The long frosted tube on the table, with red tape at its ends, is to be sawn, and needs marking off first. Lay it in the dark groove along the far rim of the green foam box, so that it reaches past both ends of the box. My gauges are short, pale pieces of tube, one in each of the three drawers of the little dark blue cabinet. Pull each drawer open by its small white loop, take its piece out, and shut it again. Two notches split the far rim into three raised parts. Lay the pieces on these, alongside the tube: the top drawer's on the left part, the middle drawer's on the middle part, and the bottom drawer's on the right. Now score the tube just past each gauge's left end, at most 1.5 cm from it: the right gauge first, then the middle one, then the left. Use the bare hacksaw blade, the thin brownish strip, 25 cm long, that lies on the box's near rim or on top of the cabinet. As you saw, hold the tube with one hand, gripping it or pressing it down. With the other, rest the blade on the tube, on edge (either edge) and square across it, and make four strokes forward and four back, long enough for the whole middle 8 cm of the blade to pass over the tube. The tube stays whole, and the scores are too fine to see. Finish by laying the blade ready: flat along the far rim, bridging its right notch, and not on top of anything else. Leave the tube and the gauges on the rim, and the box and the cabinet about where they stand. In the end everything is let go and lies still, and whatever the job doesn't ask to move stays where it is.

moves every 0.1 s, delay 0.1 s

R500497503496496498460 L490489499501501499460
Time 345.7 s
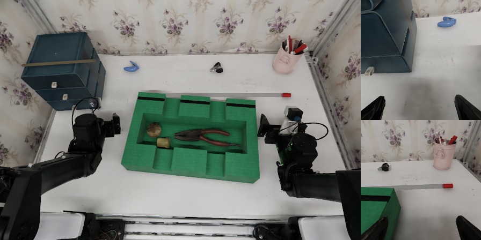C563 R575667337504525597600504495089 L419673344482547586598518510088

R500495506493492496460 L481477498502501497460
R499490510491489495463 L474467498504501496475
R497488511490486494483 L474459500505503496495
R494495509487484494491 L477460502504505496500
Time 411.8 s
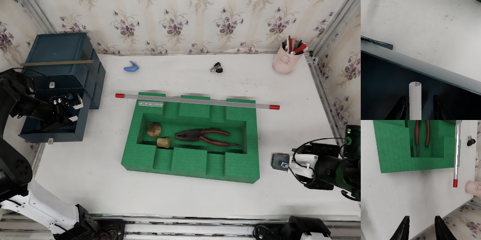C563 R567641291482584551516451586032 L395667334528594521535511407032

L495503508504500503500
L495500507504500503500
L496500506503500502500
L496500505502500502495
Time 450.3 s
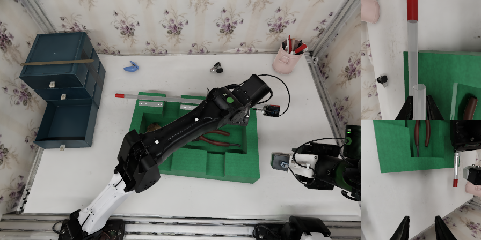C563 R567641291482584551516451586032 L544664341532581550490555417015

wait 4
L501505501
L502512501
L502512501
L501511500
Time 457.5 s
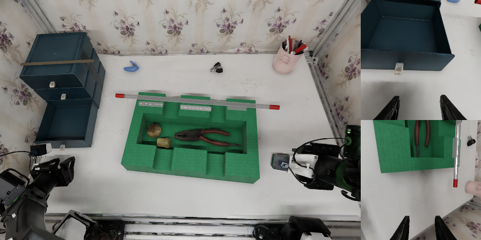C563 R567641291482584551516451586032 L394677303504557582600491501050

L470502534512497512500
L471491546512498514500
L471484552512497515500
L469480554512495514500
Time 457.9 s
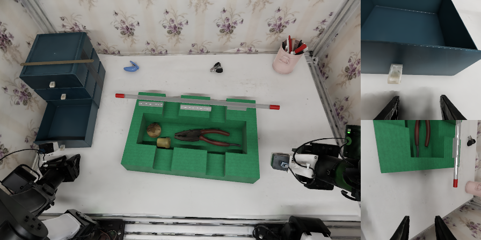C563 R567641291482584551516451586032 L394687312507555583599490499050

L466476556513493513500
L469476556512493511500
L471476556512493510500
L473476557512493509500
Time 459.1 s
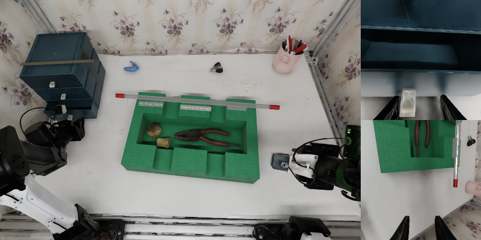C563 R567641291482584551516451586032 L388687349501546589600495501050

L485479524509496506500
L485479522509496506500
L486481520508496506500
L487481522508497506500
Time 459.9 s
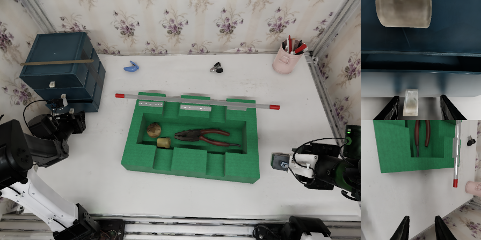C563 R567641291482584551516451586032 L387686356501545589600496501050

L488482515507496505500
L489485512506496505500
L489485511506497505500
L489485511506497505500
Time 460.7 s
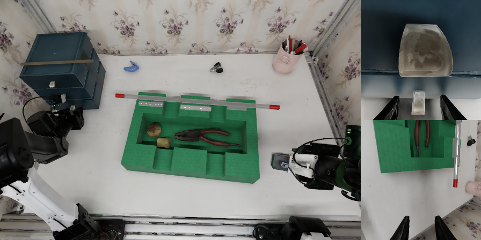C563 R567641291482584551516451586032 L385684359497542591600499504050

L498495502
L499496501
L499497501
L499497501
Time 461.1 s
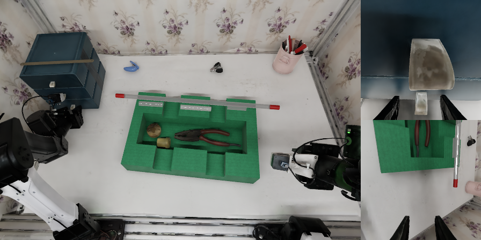C563 R567641291482584551516451586032 L384683360496540591600500504050

L499497501
L500497501
L500497501
L500497501
L500497501
L500497501
L500498501
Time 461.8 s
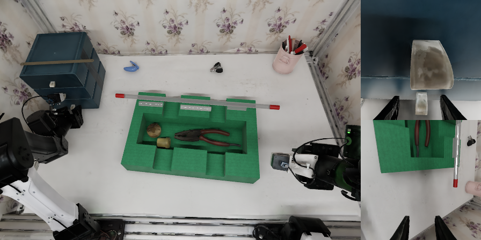C563 R567641291482584551516451586032 L384682360496540592600500504050

hold
hold
L504493487500500506500
L508487474500501511500
L511483463499501514500
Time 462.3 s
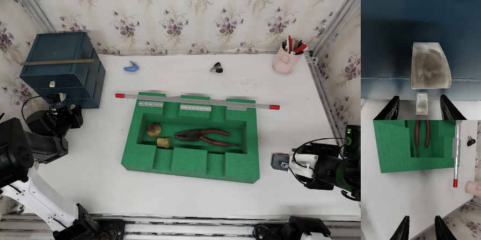C563 R567641291482584551516451586032 L384681359495538592600501504050

L516480464498501519495
L519481470497502523495
L521485479495501526490
L523487486493501527490
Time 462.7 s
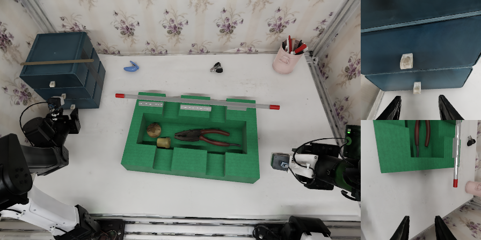C563 R567641291482584551516451586032 L388671351490532594598520504044

L521489490492500528490
L519493489491498528491
L517498488489497528494
L516501488488496528500
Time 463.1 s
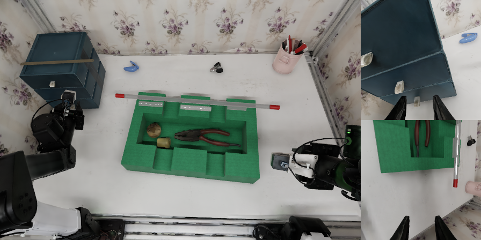C563 R567641291482584551516451586032 L397659351485523596588546503031

L515500489488496528500
L514500489488496528500
L514500489488496529500
L513499490488496529500
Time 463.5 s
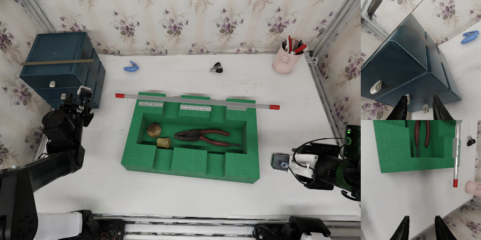C563 R567641291482584551516451586032 L405650351478516596570571504030

L513497492489496530500
L513495493489496530500
L513491495490496531500
L512486497491496531500
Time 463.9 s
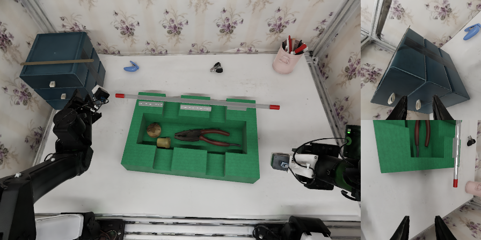C563 R567641291482584551516451586032 L412644351474511596548588503030

L511484504492496531500
L509485509492496531500
L505489517492496528500
L500497522492497524500
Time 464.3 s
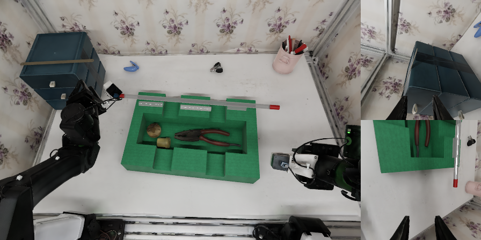C563 R567641291482584551516451586032 L417636353472503596526596505030

L498503522492497519500
L498506514492498513500
L497506511493498510500
L497506510494499508500
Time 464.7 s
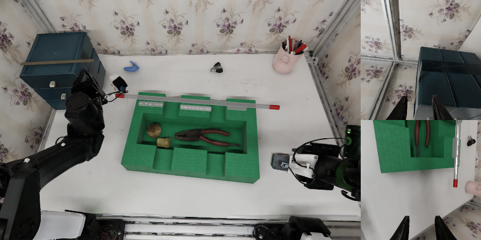C563 R567641291482584551516451586032 L418632360470499595509599504030

L497509512493499507500
L497511511493499506500
L496511509493499506500
L495511508494499506500
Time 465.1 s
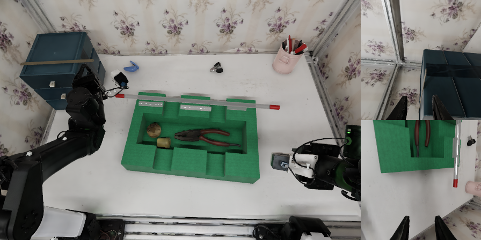C563 R567641291482584551516451586032 L418630364470497595505600504030

L495512508494499505500
L495511509494499505500
L496511507494499504500
L496511504494499503500
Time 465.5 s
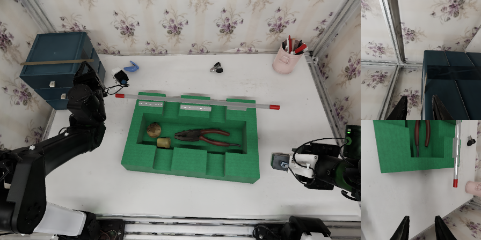C563 R567641291482584551516451586032 L418630367469496595502600504030

L497512501494500503500
L496513500494500502500
L497513500494500502500
L497514500493500502500
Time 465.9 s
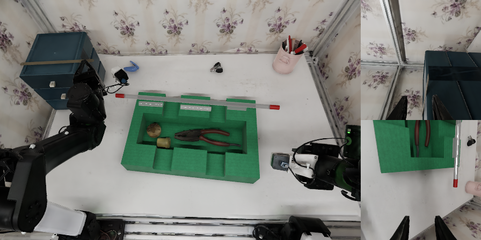C563 R567641291482584551516451586032 L417630367469496595501600505030

L498513500494500502500
L499513500494500501500
L500510500495500501500
L500508500497500500500
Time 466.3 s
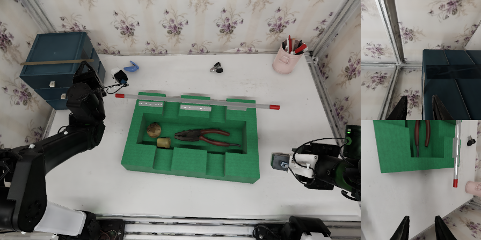C563 R567641291482584551516451586032 L417631367469499595500600501030

L500505500
L500503500
hold
hold
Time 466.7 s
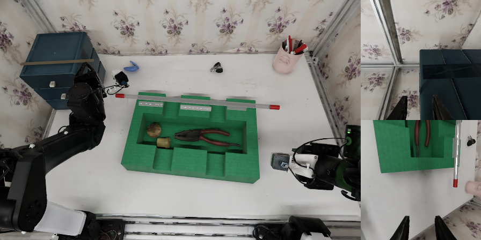C563 R567641291482584551516451586032 L417633367469501595499600499030

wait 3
L496498511500500500491
L492497520500500500491
L493494522501500500495
L494491521
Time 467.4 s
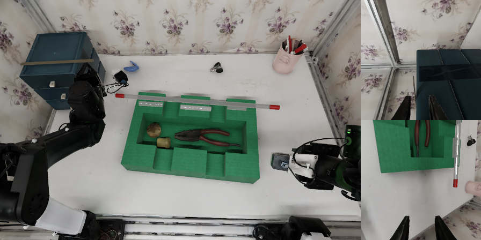C563 R567641291482584551516451586032 L415635370469502595499600498021

L497490519
L497492516
L498493510
L500494505
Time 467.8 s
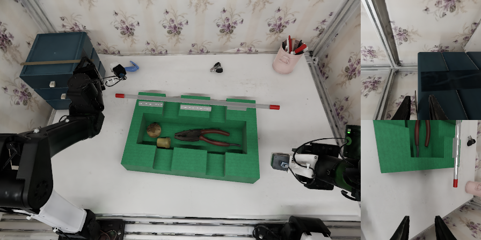C563 R567641291482584551516451586032 L414634375469501595499600498021

L501493503
L501493503
L501493503501500500479
L501493503501500500479
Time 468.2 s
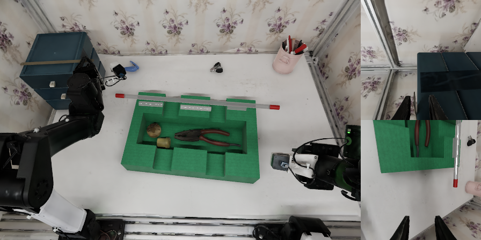C563 R567641291482584551516451586032 L414634376469501595499600498008

L501494503501500500494
L500503500
hold
hold
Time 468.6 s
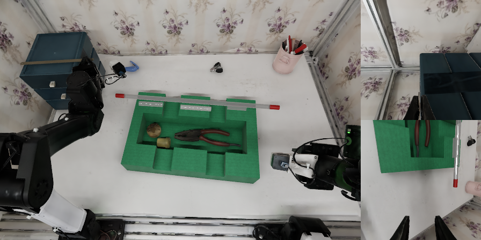C563 R567641291482584551516451586032 L414633376469501595499600498002

L502488495
L504478490
L503479490
L503480492
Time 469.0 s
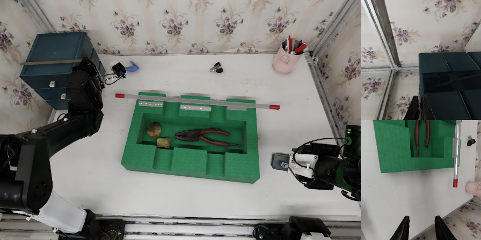C563 R567641291482584551516451586032 L414631375469503595499600497002

L501485495
L502490496
L501489497
L502487497
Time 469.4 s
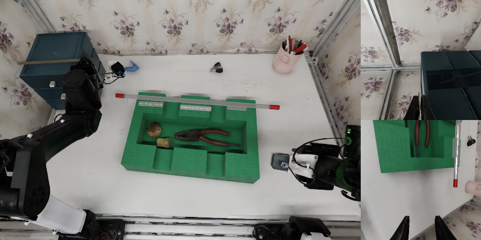C563 R567641291482584551516451586032 L414631375469503595499600496002

L501487497
L501488497
L500493498
L500498500
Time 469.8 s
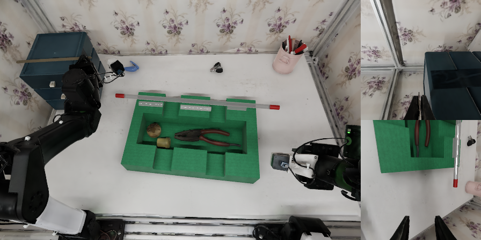C563 R567641291482584551516451586032 L414628374469501595499600499002

L500500500
hold
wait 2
R492499506498503502500 L513500493499505500500
R484497511496507504500 L526500486497509501500
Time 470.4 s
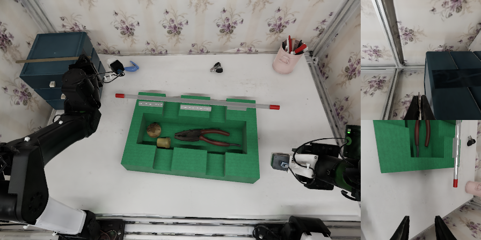C563 R567641291482584550516452586032 L414627374469501595499600499002

R479496517494510505500 L537501479496513501500
R480492522495515506500 L542506476494515501500
R481490524495518506500 L542512476492516501500
R481489523496518506500 L541517478491516502500
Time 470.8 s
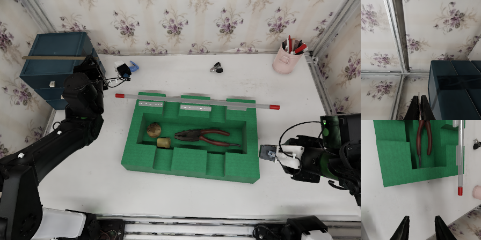C563 R559641295480588543523461589032 L426622367481500598499600500002

R481489523496518507500 L541519477490516502500
R481490523496518507500 L542519477490516502500
R480490523496517507500 L542519476490516502500
R478488523496517507500 L542520476490516503500
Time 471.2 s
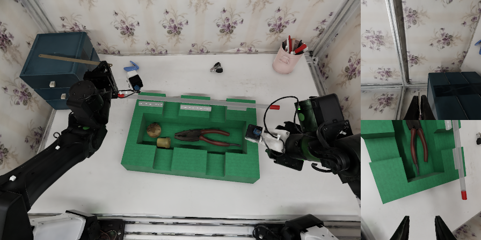C563 R553641301480590539535470588032 L438622360495503600498600497002

R478489523496516507500 L541522476490516503500
R478490522496516507500 L540524477489516503500
R478491521496516507500 L540526476489516503500
R477491521495516507500 L540528476489517503500
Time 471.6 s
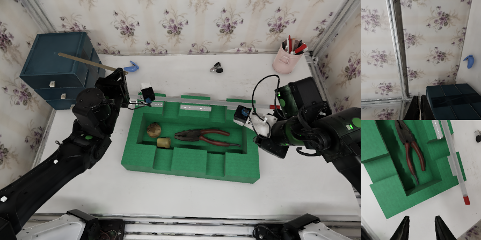C563 R545639307479591536548478585032 L451622353511507599496600493002

R476491521495515507500 L540530475490517503500
R476492521495515506500 L539531475490518503500
R476493519494515506500 L540531475490518503500
R477493518493514506500 L539530475490518503500
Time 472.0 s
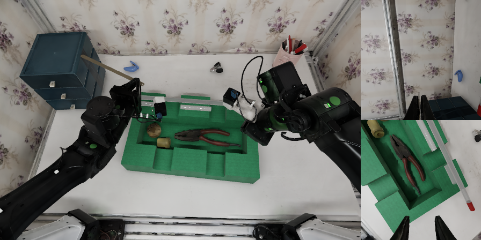C563 R536637314477591533561487578032 L465627344529513595493599488002

R477493518493514506500 L540530475491518503500
R477494516492514507500 L539531474491518503500
R475495515492513507500 L538531474491518503500
R475495514491513507500 L538531474491519503500
